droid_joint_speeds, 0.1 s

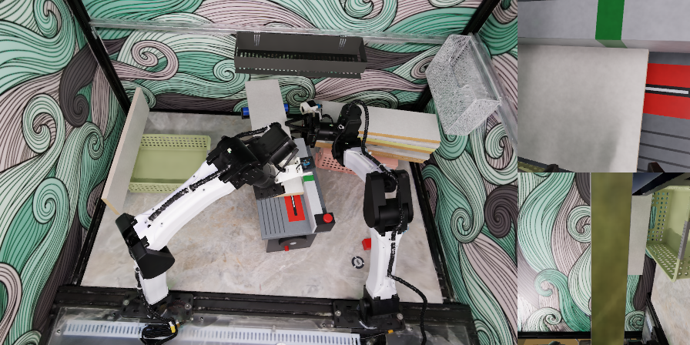R joints 10 130 94 36 -79 90, 491 -52 245, 2 100 0, 1 0 -100, 48. L joints -50 104 122 -80 -4 28, 270 -10 306, 35 -32 -88, -92 -26 -28, 50. Camera -122 28 1000, 51 0 -86, 4 -100 2

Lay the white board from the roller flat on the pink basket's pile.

[0.00, 0.00, 0.02, -0.06, -0.01, -0.03, 0.49, -0.03, 0.02, 0.14, -0.12, -0.01, -0.03, 0.47]
